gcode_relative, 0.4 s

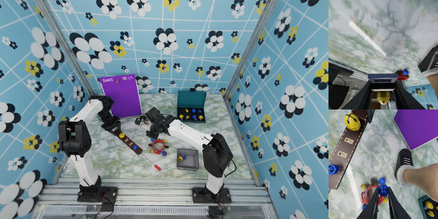R 307 40 150, 30 44 -84, 94 -31 18, 20. L 322 247 115, -23 -28 -93, 79 -62 -1, 40. Camera -110 -53 880, 63 1 -78, 1 -100 0

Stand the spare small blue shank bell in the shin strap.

T1 G91 G1 X-13.3 Y40.6 Z14.7 A9.8 B0.5 C-6.3 S0.0
T2 G91 G1 X0.0 Y0.0 Z0.0 A0.0 B0.0 C0.0 S0.0
